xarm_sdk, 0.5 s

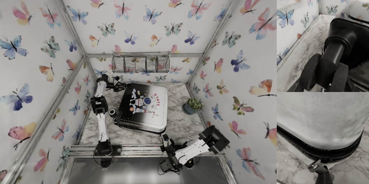R 76 -119 99, 88 27 -39, 34 -93 12, 0. L 526 221 184, 21 -90 -38, -97 -24 3, 61. Camera -116 65 897, 63 0 -78, -1 -100 0
right.set_servo_cartesian([76.2, -119.5, 98.7, 163.0, -65.8, 35.9])
right.set_gripper_position(0)
left.set_servo_cartesian([526.2, 220.8, 184.4, 175.0, -67.7, -71.3])
left.set_gripper_position(555)

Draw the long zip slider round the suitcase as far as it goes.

right.set_servo_cartesian([82.8, -87.1, 119.4, 135.3, -57.2, 54.3])
left.set_gripper_position(214)
